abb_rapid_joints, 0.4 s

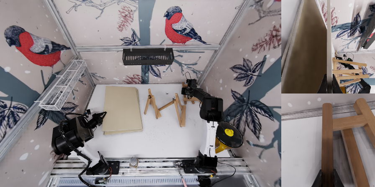R joints -7 139 108 -18 2 2, 612 -384 27, 65 -10 -75, -16 -99 -1, 18. L joints 34 103 23 56 68 -58, 341 344 88, 80 -58 -16, 3 -23 97, 8. Camera -50 62 797, 64 0 -77, -1 -100 -1
T_ROB_R: MoveAbsJ [-6.5,139.2,108.1,-18.2,1.8,1.6], vmax, fine, tool0;
T_ROB_R: g_MoveTo 18.3;
T_ROB_L: MoveAbsJ [34.5,102.5,23.2,55.9,68.2,-57.7], vmax, fine, tool0;
T_ROB_L: g_MoveTo 8.1;

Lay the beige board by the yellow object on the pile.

T_ROB_R: g_MoveTo 0.0;
T_ROB_L: MoveAbsJ [34.7,103.1,23.2,54.3,69.7,-57.2], vmax, fine, tool0;
T_ROB_L: g_MoveTo 0.0;
